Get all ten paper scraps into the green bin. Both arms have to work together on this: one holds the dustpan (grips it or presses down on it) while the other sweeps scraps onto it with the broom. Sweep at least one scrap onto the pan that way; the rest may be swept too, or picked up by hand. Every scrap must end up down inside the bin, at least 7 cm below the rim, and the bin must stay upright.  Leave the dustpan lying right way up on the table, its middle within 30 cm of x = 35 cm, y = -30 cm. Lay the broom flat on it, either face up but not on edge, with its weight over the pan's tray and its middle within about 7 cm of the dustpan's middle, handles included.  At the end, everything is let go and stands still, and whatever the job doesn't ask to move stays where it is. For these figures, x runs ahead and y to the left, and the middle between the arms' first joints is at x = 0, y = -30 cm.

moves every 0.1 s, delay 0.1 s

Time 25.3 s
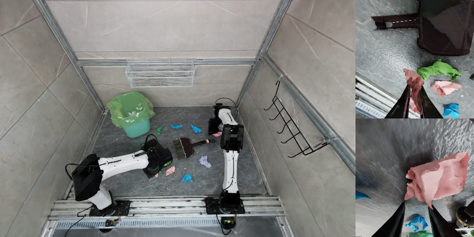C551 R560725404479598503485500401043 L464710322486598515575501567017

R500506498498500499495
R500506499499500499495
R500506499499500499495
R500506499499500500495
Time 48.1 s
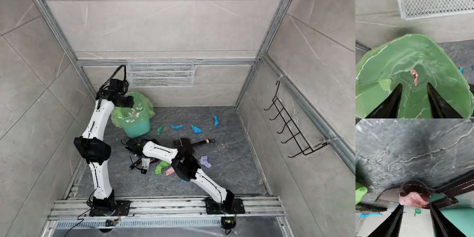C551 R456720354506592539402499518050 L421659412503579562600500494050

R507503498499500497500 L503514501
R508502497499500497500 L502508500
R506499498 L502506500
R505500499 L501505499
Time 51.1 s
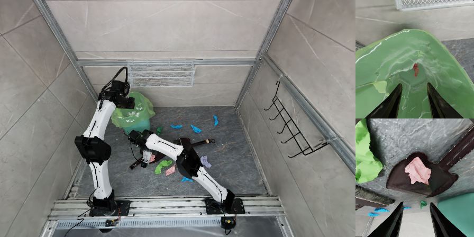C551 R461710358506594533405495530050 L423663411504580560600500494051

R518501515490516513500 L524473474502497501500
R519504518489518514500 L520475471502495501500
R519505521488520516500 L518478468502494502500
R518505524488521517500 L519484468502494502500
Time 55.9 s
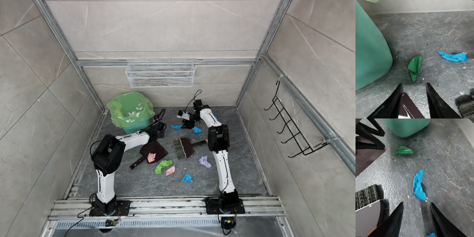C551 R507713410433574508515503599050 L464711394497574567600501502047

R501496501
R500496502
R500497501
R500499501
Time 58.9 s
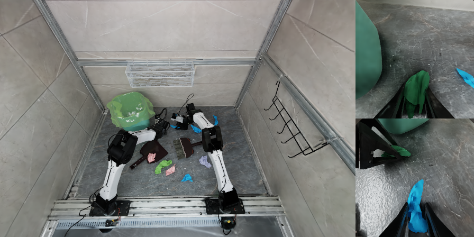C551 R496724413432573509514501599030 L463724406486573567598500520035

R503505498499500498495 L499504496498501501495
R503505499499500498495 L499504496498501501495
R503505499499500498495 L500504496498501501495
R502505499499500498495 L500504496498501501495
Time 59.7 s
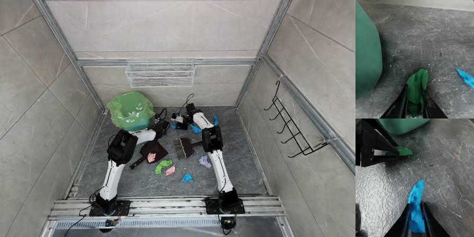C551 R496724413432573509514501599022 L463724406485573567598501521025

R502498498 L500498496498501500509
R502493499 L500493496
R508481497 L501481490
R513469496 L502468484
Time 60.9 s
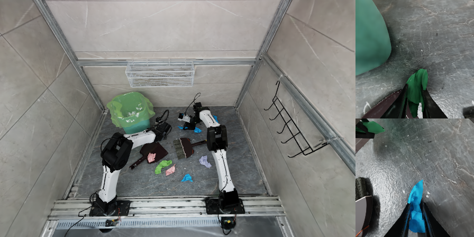C551 R511723410439579504517508598022 L465718392484579559598507517024

R487453505509497508500 L503469513510497496500
R489459505508498508500 L504472512509498496500
R493472504505499506500 L504480511507499496500
R496486503503500504500 L504489508505500497500
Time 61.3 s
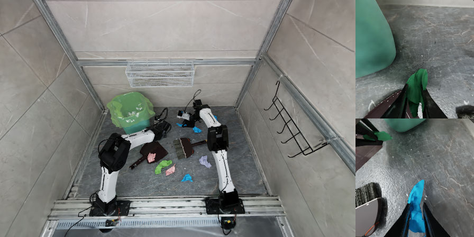C551 R508712411435575508515502599022 L464711394485575564598503520024

R498497502 L503497504
R500502502 L501500502
R501503501
R501503500
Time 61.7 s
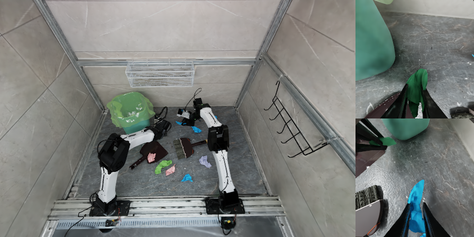C551 R507711412433574509514500599022 L465710395486574566598501520024

R501503500 L500502499
R501503499 L500502499
R501503499 L499502499
R501503499 L499502499
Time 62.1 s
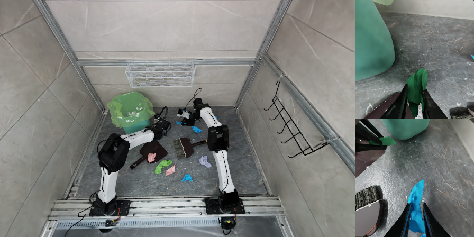C551 R507711411433574509514501599022 L465710395486574566598501520024

L499502499
L500502499
L500502499
L500502499
R495496495497503497500 L504489492498502500500
R489492490494505494500 L509476486497504500500
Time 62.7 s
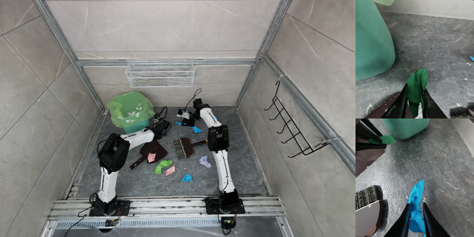C551 R507712411433574509515502599022 L465710395486574566598501520024

R484489485492508492500 L513464480497506500500
R486489486494506492500 L512466484497505499500
R488490485494508491500 L513464483497505499500
R491494485492511490500 L509466482496505500500
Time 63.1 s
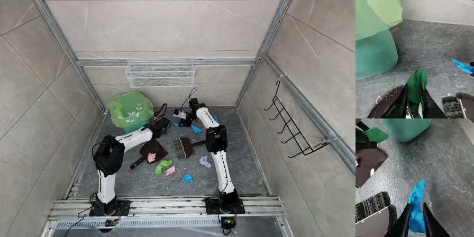C551 R501709407437577508519506598022 L466700393488574567598500518024

R490498482491513488500 L506464480495505501500
R492500486492511490500 L506471482496504501500
R491500485493511490500 L503467485497504500500
R492500485494512490500 L499467486496504501500
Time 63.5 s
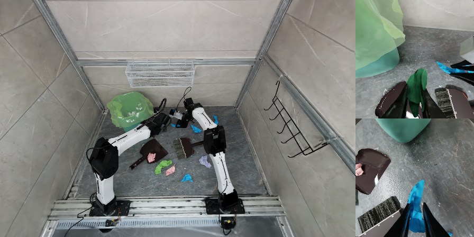C551 R496707402444583507529511595022 L468689390490574567599499516024

R491499484494514489500 L496462486496505501500
R492497488496511491500 L497468489496504501500
R490497489497512491500 L494467490496505501500
R491499487497514490500 L491468491496505501500
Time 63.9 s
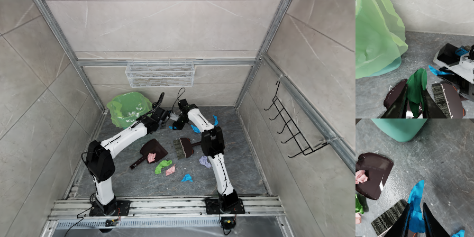C551 R492706397452587508539513591022 L467677388492574567599499513024

R490500485496516488500 L487465492496505502500
R492498489498513490500 L488471493496504501500
R491497490499513491500 L487469495497504501500
R492496490500515491500 L484471497496505501500
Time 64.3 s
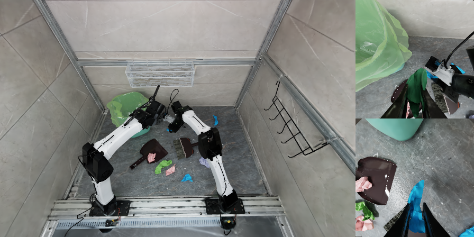C551 R487707392460591509549513586022 L464666388494574567599499510024

R490495488501517490500 L480468500496505502500
R493496490501514491500 L484476499496505501500
R489497488502515491500 L483483502496506502500
R488499487502518490500 L480491505494507503500
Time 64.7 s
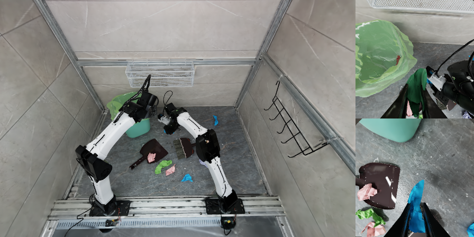C551 R482705387468594513560510579022 L457653390496572569600498509024

R490499488503518491500 L480492508495506502500
R484498484505521491500 L478494514496506501500
R482497483506524491500 L479504518495507502500
R478496483509527491500 L477512522495508502500
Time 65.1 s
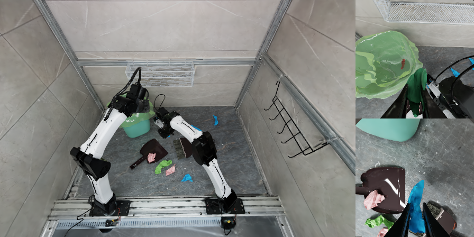C551 R475706380477596518572504569022 L448646393497571570600498507024

R476497483511528492500 L475514525495508502500
R475499486514529494500 L476516526497509501500
R476503489516530495500 L478515529498509501500
R476511492516530497500 L480517530500510500500
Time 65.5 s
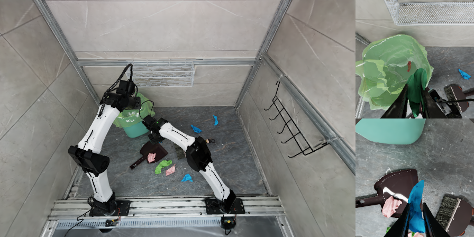C551 R465704370487595530585496552022 L435647399497573568600500505024

R475516494517530498500 L482521533501510500500
R475524495518529499500 L484526533501509499500
R475527495519528500500 L486533533501509499500
R476528497519525502500 L491540531500508499500
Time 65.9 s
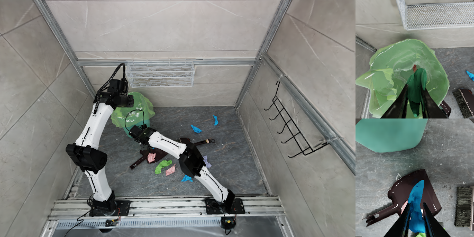C551 R454706363494590544595492530022 L424650405499572569600501501024

R479525501520523504500 L496541528500507499500
R485520506518519504500 L501534524501506499500
R490519510517517504500 L505522519502505499500
R494518512516514504500 L507513515502504498500
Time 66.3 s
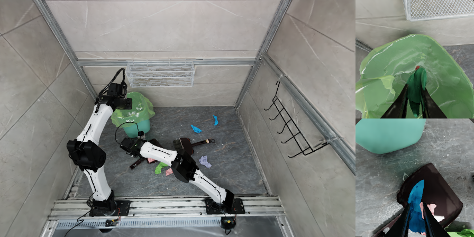C551 R446714358499583556599494510022 L420660410501573568600502497024

R496519511515512503500 L507509513502504498500
R498521509513510501500 L507511510500503498500
R499519507511508500500 L506512509499503498500
R500520507509506498500 L505513508499502499500
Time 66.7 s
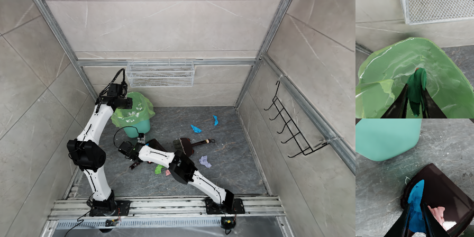C551 R444715359499579562600500501022 L420659412502572570600502496024

R503523507507505496500 L505512507
R505524507507504495500 L503507504
R505525507506503495500 L502503502
R505521506506503495500 L502501500
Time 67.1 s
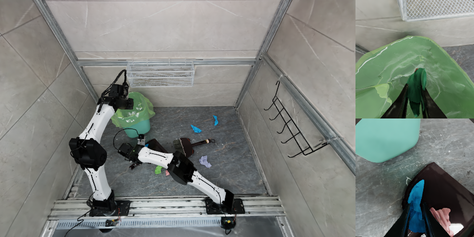C551 R443718359499577563600502498022 L421662413503572569600501495024

R505517506506502495516 L501501500500501500534
R505516506506502495516 L501501500499500500534
R506516505505502494509 L501501499499500500519
R505513506505502495500
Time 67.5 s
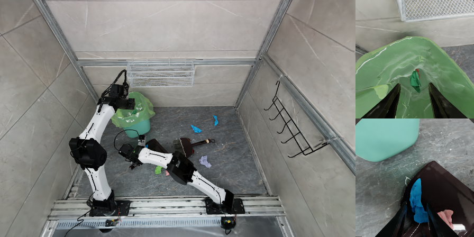C551 R444720360499577564600503498037 L421663414503572569600501494057

R505512506505502495500
R504511505505502495500
R503507504504501496500 L500498499
R501501502
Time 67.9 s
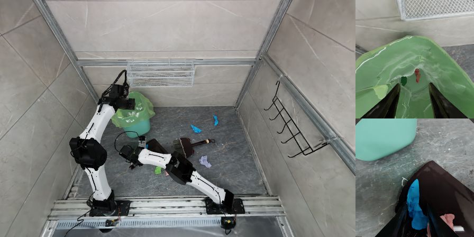C551 R445722361503575567600499496037 L421663414503572569600501494058

hold
R498500499 L500498499
hold
hold
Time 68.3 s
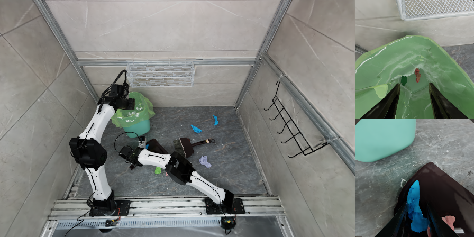C551 R445723361504573568600498496037 L421663414503572569600501494058

hold
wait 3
R500486499
R501471500
R504467501
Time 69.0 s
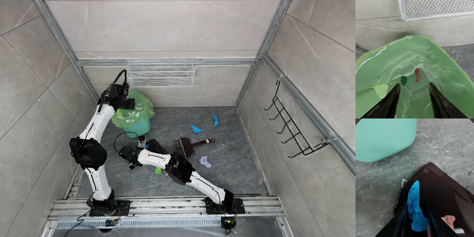C551 R444721361504573568600498496037 L421663413503572569600501494058

R508471501
R520475505
R527470510498500500500
R535467515
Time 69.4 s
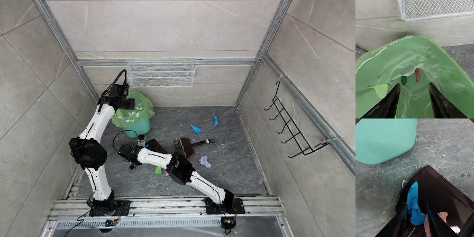C551 R448718361507574566600493497037 L421663413503572569600501494058

R536464523499501505500
R537468525499501505500
R534474524499500505500
R534480521498500504500
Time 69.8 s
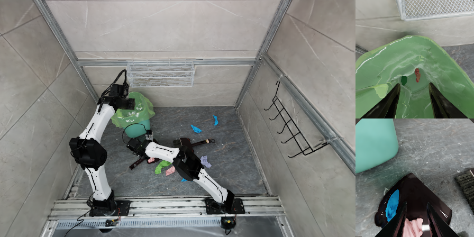C551 R461713368509576564600492495037 L421663413503572569600501494058

R534482519497499504500
R531481518497499504500 L510491494500505500500
R528479517497499505500 L521482487499509501500
R523479515498499505500 L526477483498511502500
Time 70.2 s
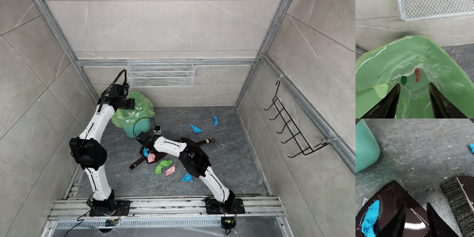C551 R471713373511579561599491494037 L422662413504573569600501494058

R526481514497498505500 L533477479497514503500
R531483515496498504500 L536483475496516503500
R536483518495498504500 L536493472494516504500
R537482520496499505500 L536498471493517504500
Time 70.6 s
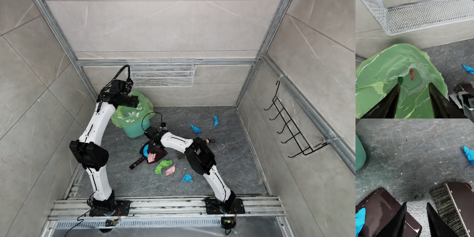C551 R481713378512582556599490494037 L432652409512572569598502481058

R536482519496498505505 L537499470493517504500
R535483517497497505505 L537497470495517504500
R534483517497496506505 L538503471495517504500
R535484517498496506500 L537507470495517504500
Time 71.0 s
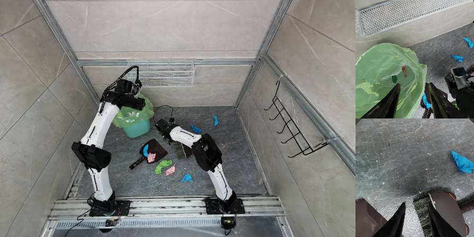C551 R494712385512585551599490493042 L444651402520575563594504465058

R534483518499495507500 L537507470496518504500
R534483518500495507500 L536508470497518504500
R520483512501495506500 L523506476497513503500
R517483511503495506500 L520505477498511502500
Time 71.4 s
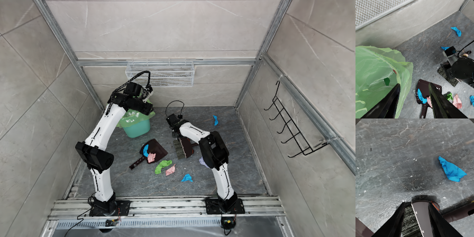C551 R508712391510588546600492494044 L458655394528579554585505448058

R516484511503495506500 L517502479499510501500
R517484510503496506500 L518503479500511501500
R513482510504497505500 L515499483501509500500
R512482509504498505500 L514496486502508500505
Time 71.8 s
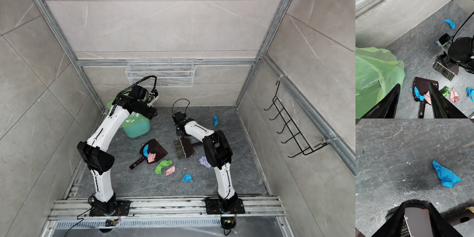C551 R513712394507589545600494496044 L463659390531582548580504441058

R509482507504497505500 L512494489503507499505
R509482507504497505500 L512495489503507499500
R509482507505498505500 L511496489502506499500
R509482507505498505500 L510495490503506499500
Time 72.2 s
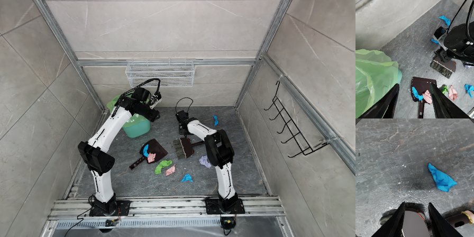C551 R516712395506589545600494498044 L466660388533582547578504437062

R508482506505498504500 L509494491503505499500
R507481506505498504500 L509495490503505499500
R507481506505499505500 L509494491503505499500
R505482505504499505500 L506493492503504499500
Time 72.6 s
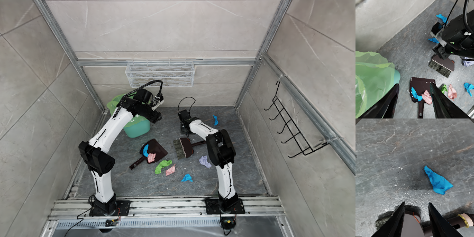C551 R518712397505589546600495499044 L468661387534582545576505435062

R503482503504499505500 L504491494503503499500
R501482503504499504500 L502491494502503499500
R500482502505499504500 L502491494502503499500
R500482502505499504500 L502491494502502499500
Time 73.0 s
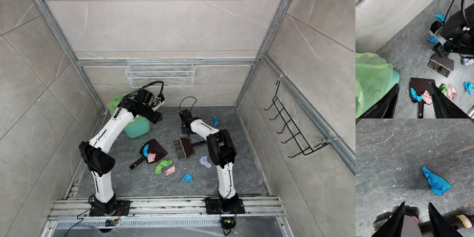C551 R519712397505589546600495499044 L469661387535582545575505434062

R500482502505499504500 L501491494502502499500
R500483503504500504500 L501492495502502499500
R500489503503500503500 L500493496
R500498501 L500498497
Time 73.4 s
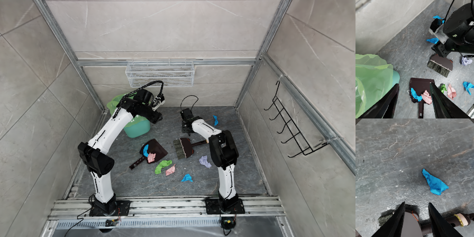C551 R519708398502587549600498500044 L470659386536581546574506433062

R500503500 L501503499
R500503499 L501505500
L501503501
L500502502
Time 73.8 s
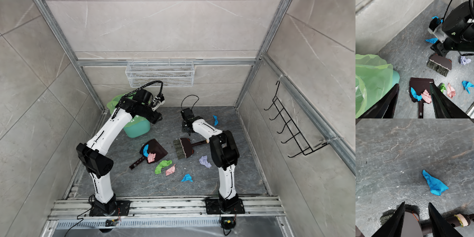C551 R519707398501587549600499500044 L470658385536581546573506432062

L500502502
L500502502
L500502502
L500502501
L500502501
L500503501
L500503501
L500502501
L500502501
R513501506 L511509495499504500500
R526502512501499500500 L522516488499509501500
R536501517501499500505 L531522482498514502507
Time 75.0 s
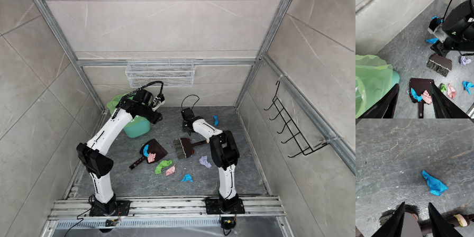C551 R521707399501587549600499500044 L471660385537581545572506431062

R538501519502498500505 L536520479499516501507
R534500519502496500500 L535517482500516500506
R530500519503495501500 L533521483500516500500
R530500520503495501500 L533522483500516500505
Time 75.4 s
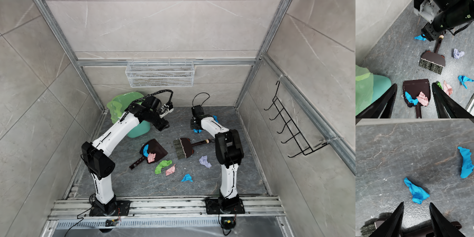C551 R535707405502586550600499498048 L481667378542583537560505420071

R531500521503495501500 L534525483499516501500
R530502522502495501500 L534526483499517501505
R530502524503495501500 L534528483499517501500
R529502526503495501500 L533529482499517501505
